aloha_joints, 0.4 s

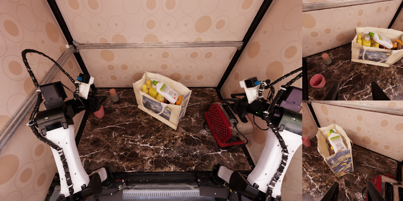R joints -25 66 102 -77 -52 -34, 250 -295 436, 80 45 -40, 49 -87 1, 46. L joints 21 68 103 -71 44 23, 272 290 433, 80 -42 -44, -44 -90 6, 53. Camera -129 60 881, 64 -1 -77, -1 -100 0
[0.366, 1.184, 1.789, -1.242, 0.760, 0.406, 0.56, -0.435, 1.147, 1.788, -1.337, -0.900, -0.598, 0.49]

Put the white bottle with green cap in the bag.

[0.465, 1.177, 1.789, -1.321, 0.893, 0.571, 0.56, -0.435, 1.147, 1.788, -1.337, -0.900, -0.598, 0.50]
